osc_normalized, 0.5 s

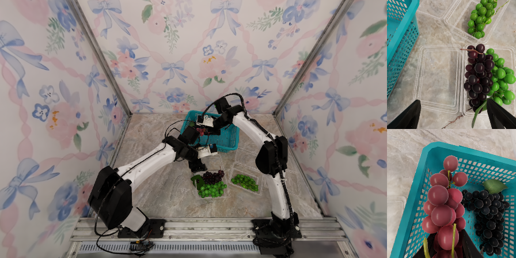R 465 -2 140, 14 57 -81, 99 -8 12, 28. L 266 22 148, 8 -58 -81, -99 -14 0, 80. Camera -49 74 797, 63 0 -78, 0 -100 0

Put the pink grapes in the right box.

[-0.092, -0.197, 0.036, 0.027, 0.031, -0.400, 0.57, 0.332, 0.170, 0.060, 0.059, 0.009, 0.393, -0.73]
